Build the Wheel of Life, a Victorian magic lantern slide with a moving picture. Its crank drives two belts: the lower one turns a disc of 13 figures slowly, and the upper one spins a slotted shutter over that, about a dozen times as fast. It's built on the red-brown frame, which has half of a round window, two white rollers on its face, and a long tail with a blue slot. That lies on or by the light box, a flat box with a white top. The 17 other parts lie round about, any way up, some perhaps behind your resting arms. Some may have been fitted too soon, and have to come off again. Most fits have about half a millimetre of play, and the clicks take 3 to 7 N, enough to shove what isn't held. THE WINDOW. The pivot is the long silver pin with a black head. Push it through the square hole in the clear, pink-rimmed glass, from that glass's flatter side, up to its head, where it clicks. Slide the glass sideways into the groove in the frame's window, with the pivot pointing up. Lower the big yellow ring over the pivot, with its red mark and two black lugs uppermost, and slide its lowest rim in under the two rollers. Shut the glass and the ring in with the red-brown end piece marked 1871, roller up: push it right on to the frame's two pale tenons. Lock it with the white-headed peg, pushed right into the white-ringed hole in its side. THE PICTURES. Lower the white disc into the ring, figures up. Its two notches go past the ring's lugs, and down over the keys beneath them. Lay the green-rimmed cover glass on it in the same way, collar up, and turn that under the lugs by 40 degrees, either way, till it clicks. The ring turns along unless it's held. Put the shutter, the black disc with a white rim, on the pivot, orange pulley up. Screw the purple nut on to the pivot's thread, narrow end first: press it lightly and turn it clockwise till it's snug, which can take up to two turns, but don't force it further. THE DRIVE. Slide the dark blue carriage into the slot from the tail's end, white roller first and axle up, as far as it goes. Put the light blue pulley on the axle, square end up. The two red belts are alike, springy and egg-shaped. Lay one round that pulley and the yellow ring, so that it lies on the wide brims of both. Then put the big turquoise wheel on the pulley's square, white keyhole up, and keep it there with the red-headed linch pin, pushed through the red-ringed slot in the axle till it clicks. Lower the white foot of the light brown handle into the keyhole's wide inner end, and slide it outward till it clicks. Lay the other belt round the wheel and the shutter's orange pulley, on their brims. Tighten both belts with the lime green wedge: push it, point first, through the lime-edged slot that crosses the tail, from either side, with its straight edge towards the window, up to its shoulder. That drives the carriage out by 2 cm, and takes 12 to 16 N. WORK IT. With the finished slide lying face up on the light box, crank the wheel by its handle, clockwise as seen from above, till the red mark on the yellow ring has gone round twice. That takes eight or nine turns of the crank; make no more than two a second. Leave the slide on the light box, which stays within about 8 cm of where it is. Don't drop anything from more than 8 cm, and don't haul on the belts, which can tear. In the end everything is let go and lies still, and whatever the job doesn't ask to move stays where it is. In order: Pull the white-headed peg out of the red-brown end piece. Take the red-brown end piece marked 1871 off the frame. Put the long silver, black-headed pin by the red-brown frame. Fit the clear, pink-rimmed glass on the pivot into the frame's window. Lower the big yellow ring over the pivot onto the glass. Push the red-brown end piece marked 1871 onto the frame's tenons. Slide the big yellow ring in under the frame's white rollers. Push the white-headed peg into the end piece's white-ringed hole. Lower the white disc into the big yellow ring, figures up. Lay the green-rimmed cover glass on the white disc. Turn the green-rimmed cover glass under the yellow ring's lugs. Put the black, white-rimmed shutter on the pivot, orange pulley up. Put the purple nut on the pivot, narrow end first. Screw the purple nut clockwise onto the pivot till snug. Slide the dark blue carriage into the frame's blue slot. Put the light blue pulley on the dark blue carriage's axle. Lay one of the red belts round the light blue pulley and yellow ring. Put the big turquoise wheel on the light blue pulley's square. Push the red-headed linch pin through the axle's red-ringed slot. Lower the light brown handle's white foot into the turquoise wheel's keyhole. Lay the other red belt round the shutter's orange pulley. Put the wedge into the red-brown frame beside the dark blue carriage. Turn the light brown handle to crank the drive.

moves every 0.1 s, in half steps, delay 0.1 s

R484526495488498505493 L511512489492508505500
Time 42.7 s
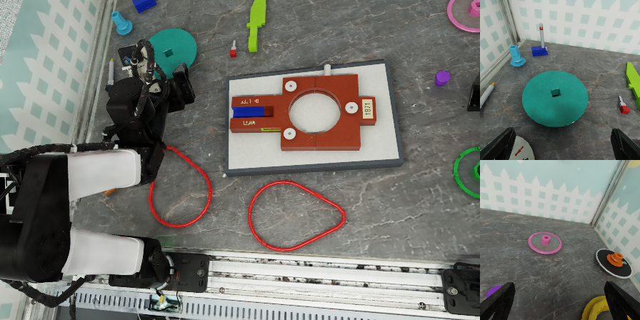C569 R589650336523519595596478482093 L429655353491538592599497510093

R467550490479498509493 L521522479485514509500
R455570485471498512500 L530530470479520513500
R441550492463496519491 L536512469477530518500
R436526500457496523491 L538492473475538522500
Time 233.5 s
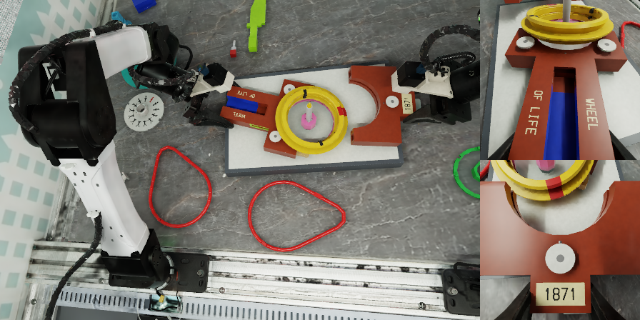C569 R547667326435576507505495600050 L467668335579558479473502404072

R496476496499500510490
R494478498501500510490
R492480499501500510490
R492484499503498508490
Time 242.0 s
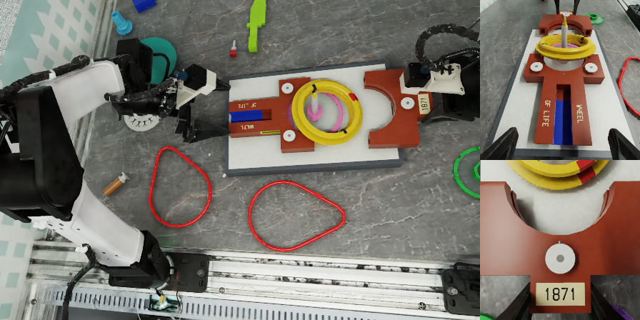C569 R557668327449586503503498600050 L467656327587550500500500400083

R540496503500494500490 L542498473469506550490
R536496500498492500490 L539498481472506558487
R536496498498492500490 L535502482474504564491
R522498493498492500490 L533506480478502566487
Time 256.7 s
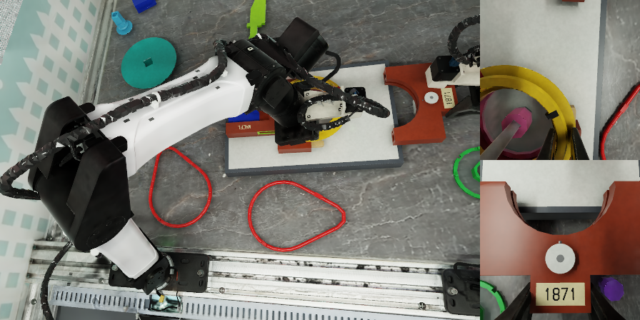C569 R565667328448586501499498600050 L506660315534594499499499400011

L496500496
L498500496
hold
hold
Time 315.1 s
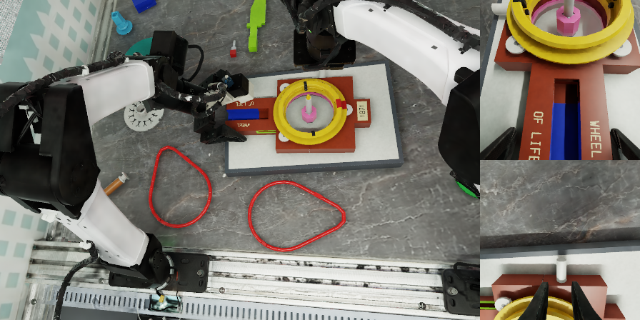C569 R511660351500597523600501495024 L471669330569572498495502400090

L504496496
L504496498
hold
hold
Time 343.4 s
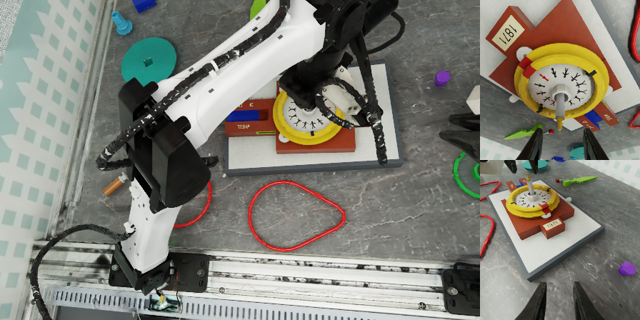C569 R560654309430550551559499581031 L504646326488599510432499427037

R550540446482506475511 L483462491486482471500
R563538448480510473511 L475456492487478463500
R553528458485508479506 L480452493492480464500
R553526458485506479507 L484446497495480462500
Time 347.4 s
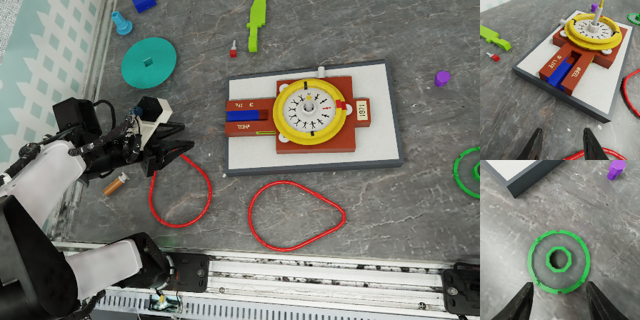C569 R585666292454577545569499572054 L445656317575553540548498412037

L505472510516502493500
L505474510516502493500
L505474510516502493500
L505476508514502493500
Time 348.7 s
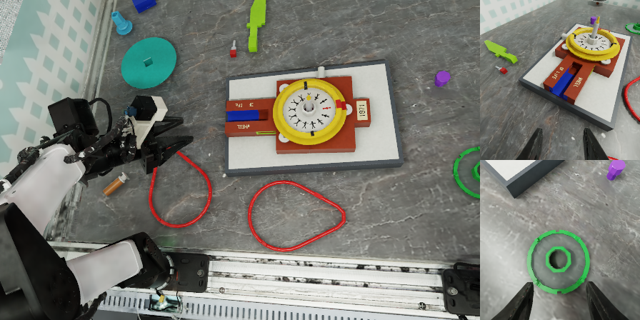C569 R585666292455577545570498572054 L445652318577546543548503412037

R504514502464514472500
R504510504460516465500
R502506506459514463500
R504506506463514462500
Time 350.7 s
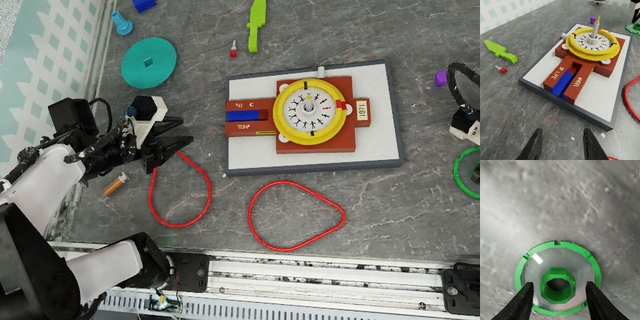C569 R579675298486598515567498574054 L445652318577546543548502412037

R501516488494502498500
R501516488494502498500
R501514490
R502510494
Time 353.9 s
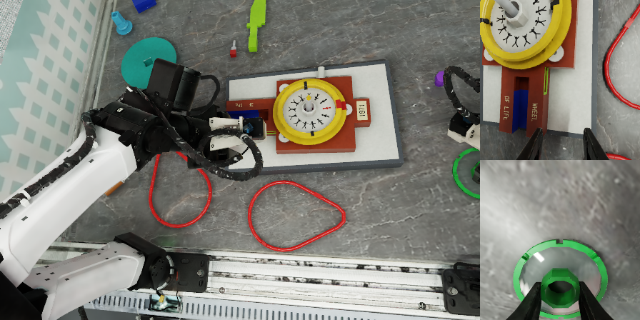C569 R579677297487598512568500573037 L472657310539590521494525403037

L562480528540510527500
L570476527546508523500
L574474529547506519500
L578474529551504515500
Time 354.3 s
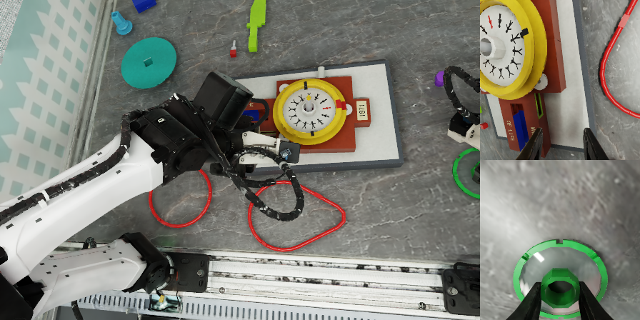C569 R579677297487598512568500573037 L482658307528591530477537410037

L578472529553502510500
R497474484492504501490 L580472529555500508500
R492450466482510501490 L582468528557498506500
R475430482484516499490 L562466534544494501500
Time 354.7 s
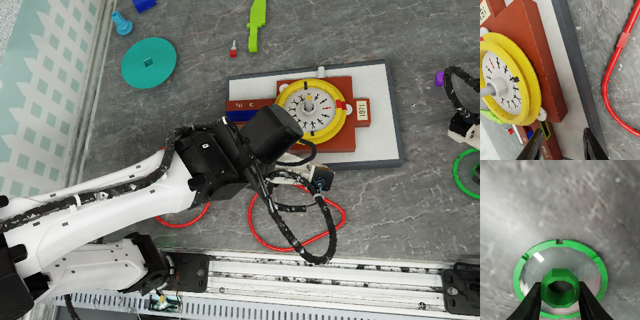C569 R579676295487599509569502572037 L492660304522587545464550421037

R458418507490520497490 L543462539534490494500
R453428517494520496490 L527460540523490488500
R451436521494522496490 L523464537517490489500
R447442522494524496490 L522466531515492489500
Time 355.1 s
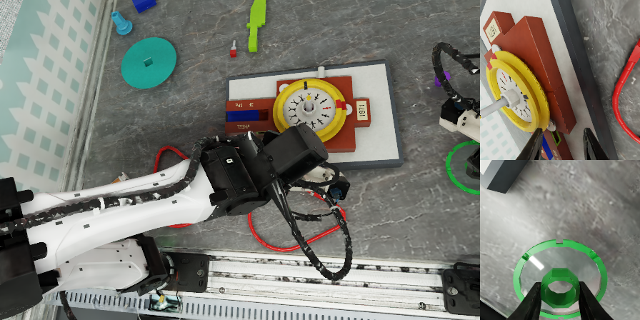C569 R571665298489599508572503570037 L495659305520583552463556426037

R440442528496522494490 L522468529513492489500
R461460521496520496490 L520474523511494489500
R459462523498522496490 L513486515506496494500
R454462525498524496490 L505496508
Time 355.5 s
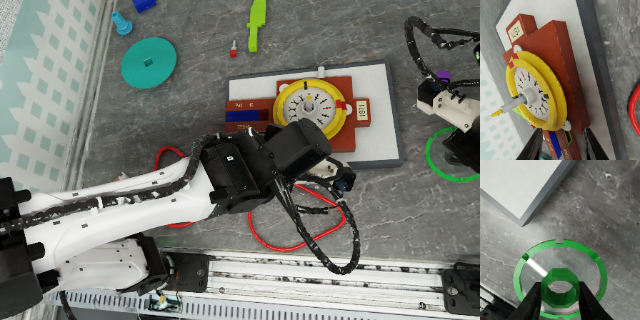C569 R563659301491599507576502565037 L497655308523579557468562428037

R434452535500524496490
R452460531502520498490
R454464529502524498490
R450464527502524498490
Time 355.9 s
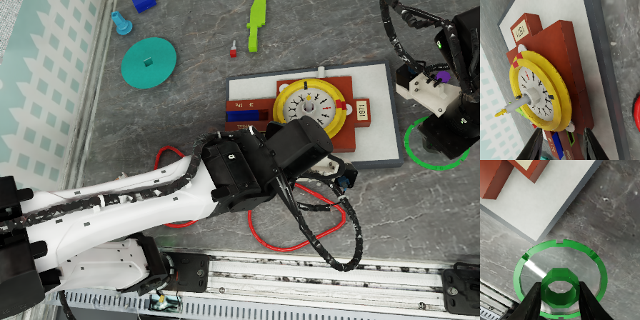C569 R554654306493600507580501560037 L498655308522579558468562428037

R432458537502524498490
R446464532504520500490
R448466532504524500490
R444466528504526498490
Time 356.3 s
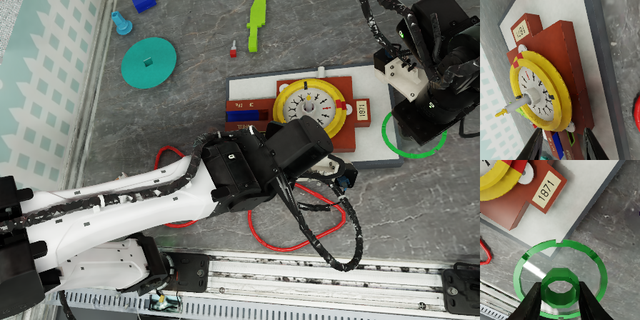C569 R544650310494600508584501554037 L498655309522578558468562428037

R428460539504528498490
R442468532504522500490
R446470530504526500490
R446470528504530500490
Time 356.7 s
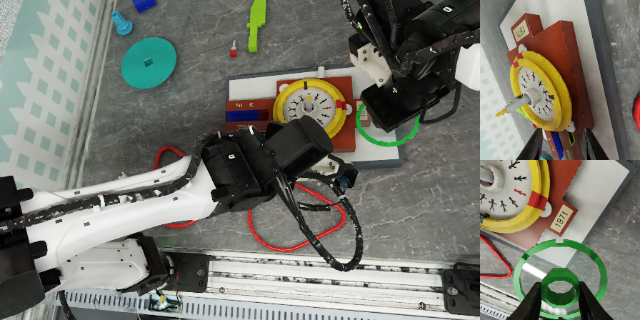C569 R534646314495600509588500547037 L498655309522578558468562428037

R434466537506532500490
R422470537508534501490
R424474537508538501490
R436478534506536502490
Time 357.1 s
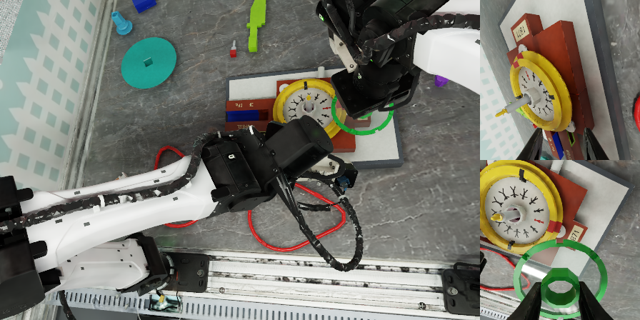C569 R521643320496599512594499535037 L498655309522578558468562428037

R442482532506536502490
R450484529506534502490
R454486527506530502490
R459488523506526502490
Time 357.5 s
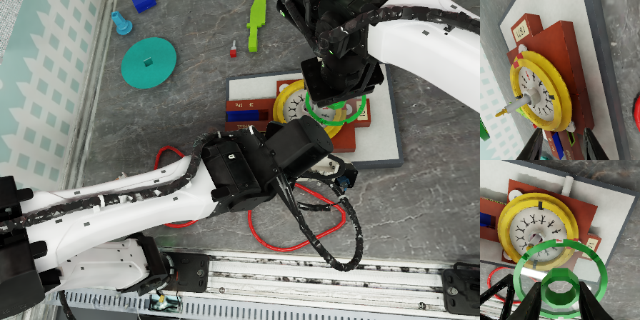C569 R512642324497599513598500521037 L498655309522578558468562428037

R473488516506520500490
R481492515506518500490
R483496515506516500490
R481498515506514500490
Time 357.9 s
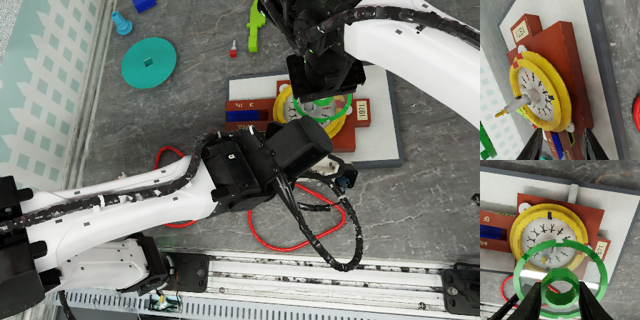C569 R508642325498599514599500514037 L498655308523579557468562428037

R479500515506512500490
R479498515506510502490
R481496515506512502490
R481494517508510501490
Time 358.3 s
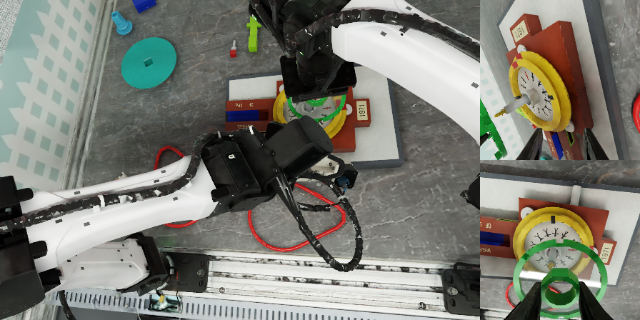C569 R506644326499599514600499510037 L498655308522579557468562428037

R485492515508508501490
R489492513506506502490
R493490513506504502490
R493490513506504502490
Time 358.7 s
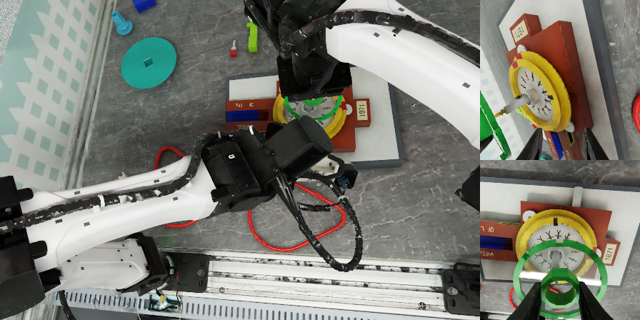C569 R505644327499599514600500507037 L498655308522579557468562428037

R493490513506504502490
R493490513506504502490
R495492510506502500490
R498496506
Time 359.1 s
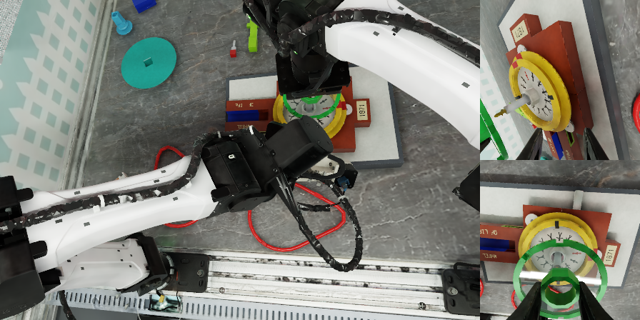C569 R504643328499599516600500506037 L498655308522579557468562428037

hold
hold
hold
hold
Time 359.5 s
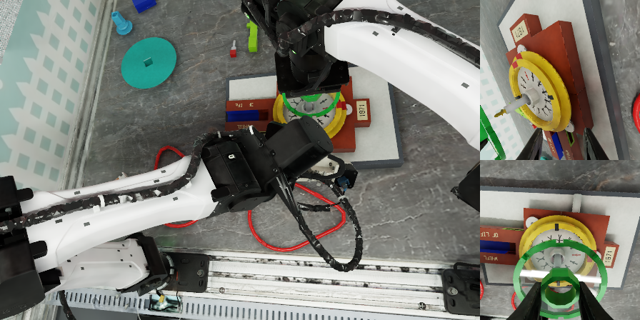C569 R504643328500598517600499506037 L498655308522579557468562428037

R494502498
R492502499498500500490
R492502499
R496502498
R498520500498500502490
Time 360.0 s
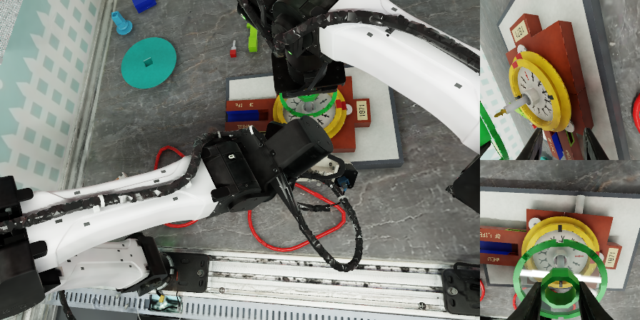C569 R503644329500598517600499506037 L498655308522579557468562428037

R498534500
R498538500
R498536500
R496528502
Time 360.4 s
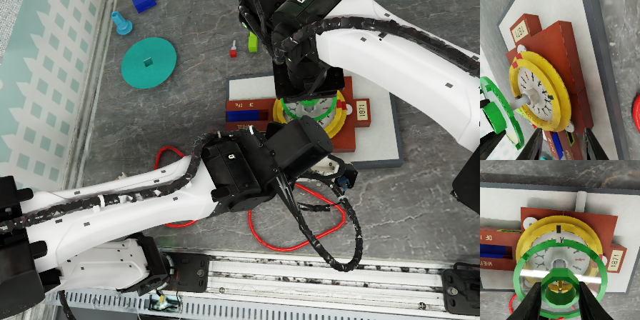C569 R503649329501599516600498506037 L498655308522579557468562428037

R498528500
R500522498
R500516498
R498504498
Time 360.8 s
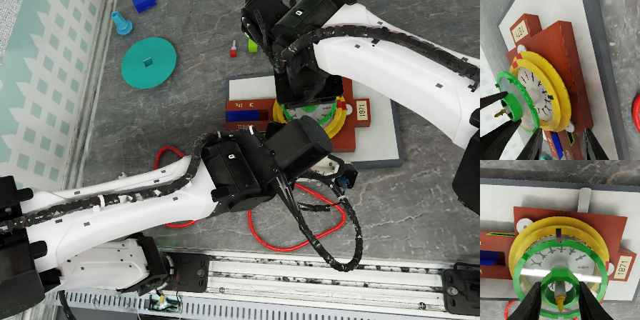C569 R503654329501599516600498506037 L498655308522579557468562428037

R500504498
R498502498
R500508496
R500502496
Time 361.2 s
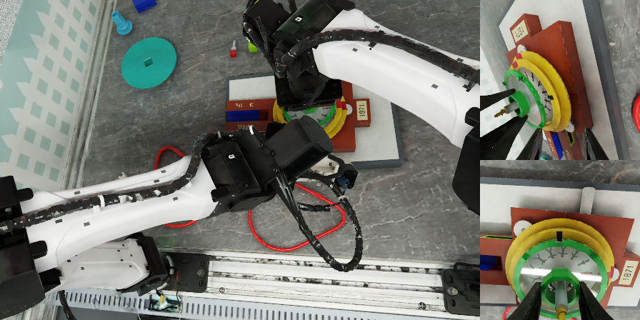C569 R503657329501599516600498506037 L498655308522579557468562428037

R500496496
R502494496
R502494494
R504494494
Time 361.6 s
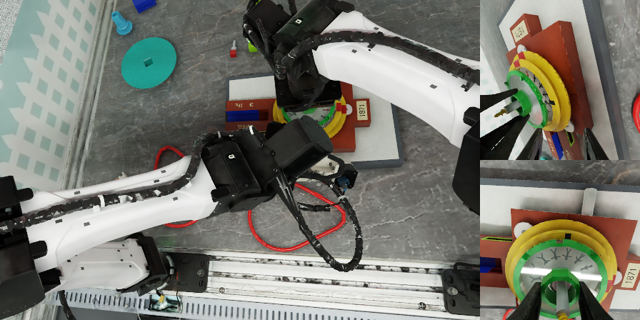C569 R503657329500599517600499506037 L498655308522579557468562428037

R504494494
R504494494
R504494494
R503496492
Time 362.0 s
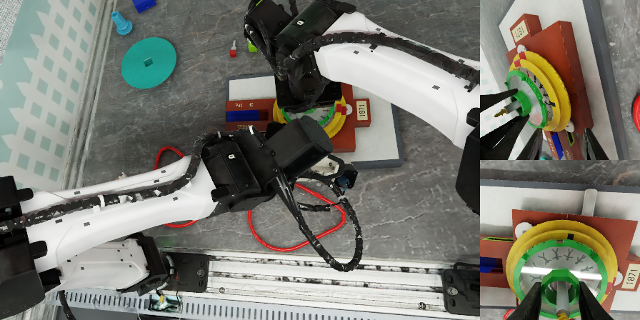C569 R503657329499598518600500506037 L498655308522579557468562428037

R502496494
R502494496
R500494498
R500494500
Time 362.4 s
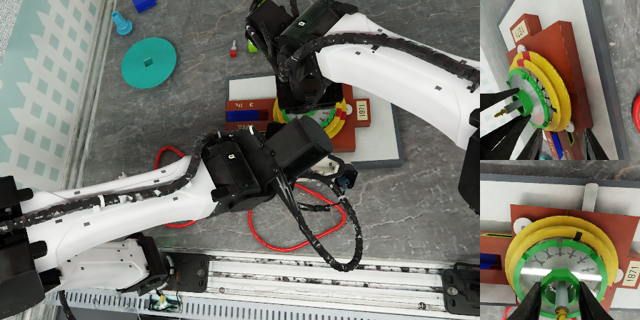C569 R503657328499599516600500506037 L498655308522579557468562428037

R498494502
R500494502
R500494502
R500494502
R498496502
R498496502
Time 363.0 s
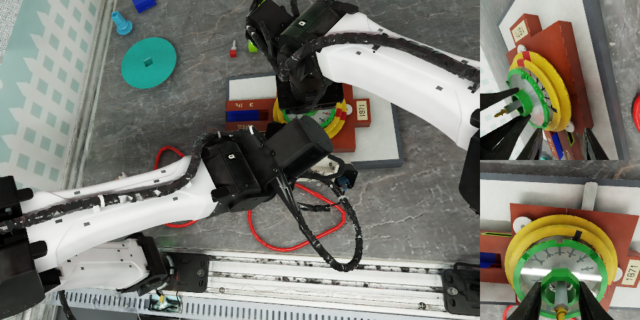C569 R503657328499599516600500506037 L498655308522579557468562428037

R498498502
R498498504
R498498502
R498498504
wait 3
R500498502500514500490
R502498502500530500490
R502500502500538498490
R506506504500542498490
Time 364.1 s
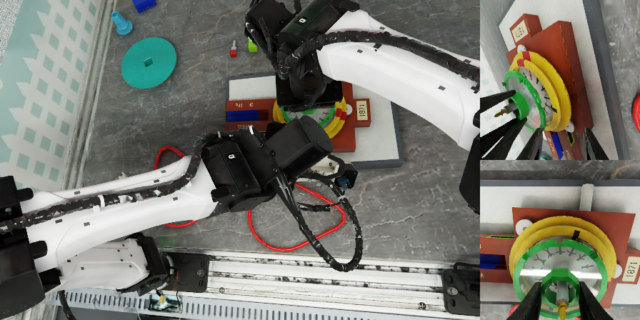C569 R503654328499599517600502497037 L498655308522579557468562428037

R506514502498544496490
R506522500496544494490
R504526498495532492490
R504534498493520490490
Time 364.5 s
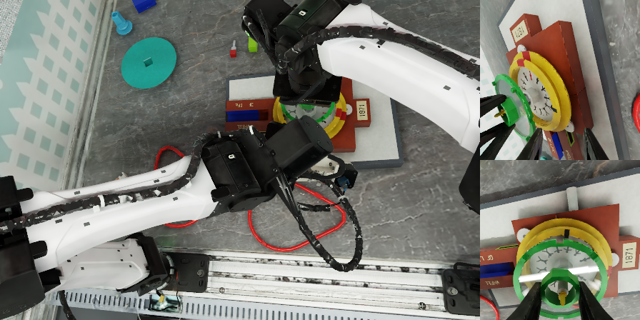C569 R503651329499598519597505478037 L498655308522579557468562428037

R508540495493512490490
R508542497493506490490
R506538498495504490490
R506538498495502490490
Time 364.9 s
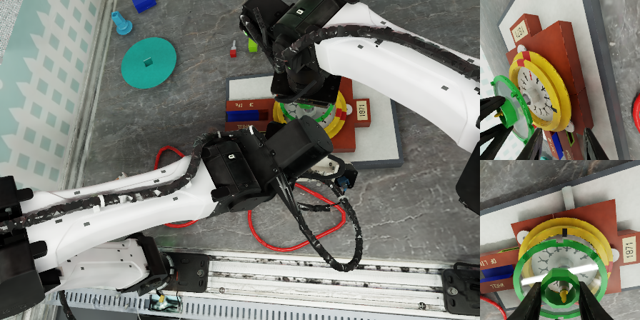C569 R503651329500598518597504474037 L498655308522579557468562428037

R506536498495502490490
R504526498495502492490
R504514498
R502504498
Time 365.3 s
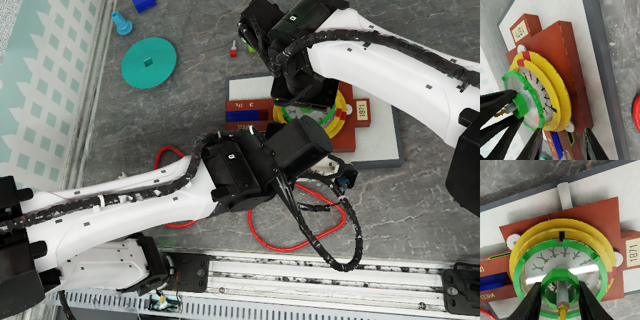C569 R503656329504599516596500473037 L498655308522579557468562428037

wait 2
R500498498
R502498496
R502498496
R502498496
R502496498
R502496498
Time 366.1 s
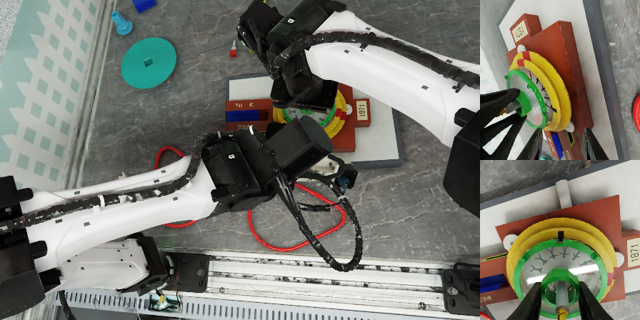C569 R503657329505599516596499473037 L498655308522579557468562428037

R502496498
R502494500
R500492500
R498490502
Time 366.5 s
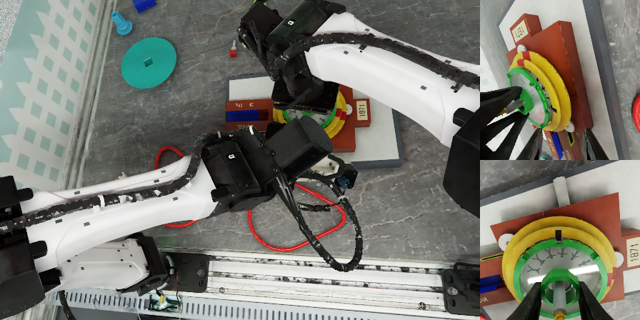C569 R504657328506599515596499473037 L498655308522579557468562428037

R498490502
R500490500
R500490502
R500490502
R500492500
R500494500
hold
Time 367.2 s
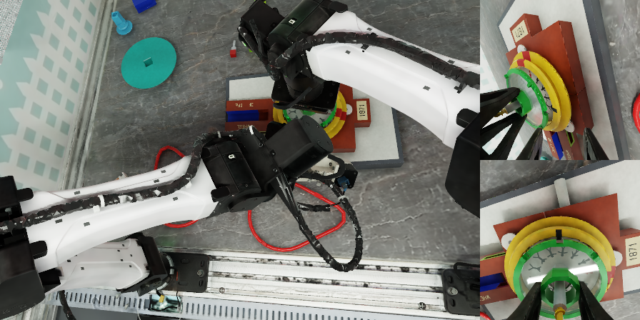C569 R504656328505599516596500473037 L498655308522579557468562428037

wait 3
R500504500
R500504502
R500506502
R498508500
R498508500
R500510500
R500510500
R498510500
R498510502
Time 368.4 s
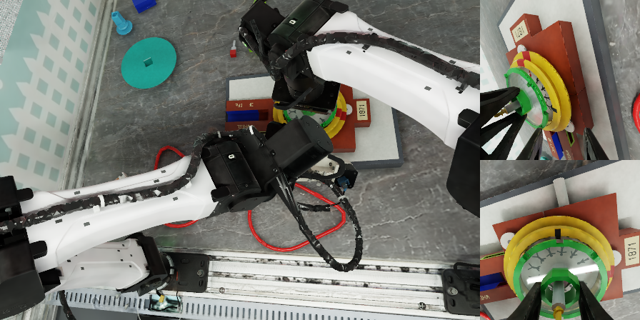C569 R504657328505599516596499473037 L498655308522579557468562428037

R498510502
R498510502
R498510502
R498510502
